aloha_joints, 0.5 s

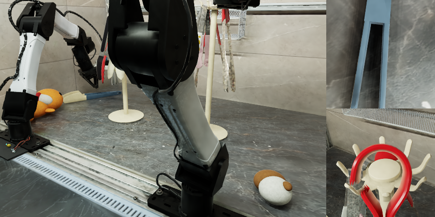R joints -8 57 75 -36 -44 -10, 290 -230 410, 78 58 -22, 59 -81 -5, 20. L joints 21 119 95 -53 13 40, 440 429 67, 29 -13 -95, -36 -93 2, 15. Camera -374 -458 372, 80 49 -34, 53 -85 0
[0.358, 2.081, 1.662, -0.923, 0.227, 0.693, 0.16, -0.138, 0.992, 1.314, -0.633, -0.764, -0.174, 0.21]

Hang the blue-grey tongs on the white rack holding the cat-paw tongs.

[0.351, 2.144, 1.599, -0.796, 0.229, 0.702, 0.16, -0.089, 0.983, 1.213, -0.517, -0.718, -0.151, 0.00]
